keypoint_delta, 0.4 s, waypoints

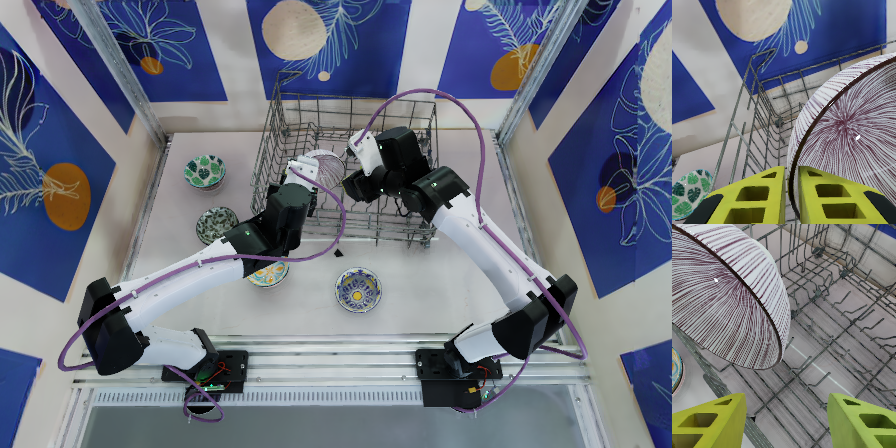R 37 646 503, -50 62 60, 75 -4 67, 41. L -95 636 503, 3 21 98, 95 31 -9, 4. Camera 960, -1 86 51, 100 1 0

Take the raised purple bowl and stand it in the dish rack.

R496501501512507506509508496 L500500500496498500504501500
